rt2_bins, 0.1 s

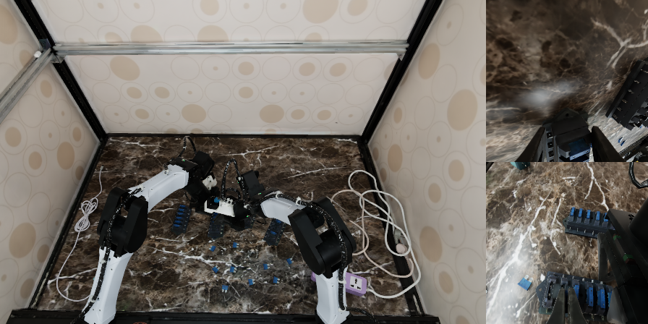R 328 8 71, -2 78 -63, 100 4 1, 4. L 387 18 31, -14 -41 -90, -3 -91 41, 44. Camera -100 -74 929, 62 -1 -79, -2 -100 -1

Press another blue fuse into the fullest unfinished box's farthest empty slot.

0 126 130 127 128 128 122 255 128 128 128 128 128 128 152
